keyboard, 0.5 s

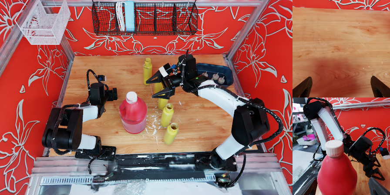R 32 586 398, -94 8 -32, -31 5 95, 76. L -216 796 531, 6 54 84, 100 -7 -2, 95. Camera 871, 1 86 51, 100 -1 0

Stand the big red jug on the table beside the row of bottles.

R> a14 r1 s7 i1 q3 j1 x1
